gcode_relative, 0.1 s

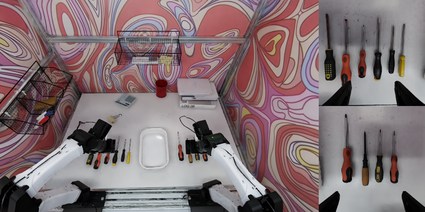R 213 -263 125, 31 0 -95, -1 -100 0, 91. L 220 212 125, 31 0 -95, 2 -100 1, 62. Camera -122 -57 883, 64 -1 -77, -1 -100 0

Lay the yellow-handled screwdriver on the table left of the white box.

T1 G91 G1 X0.0 Y0.0 Z0.0 A0.0 B0.0 C0.0 S92.0
T2 G91 G1 X0.0 Y0.0 Z0.0 A0.0 B0.0 C0.0 S91.5
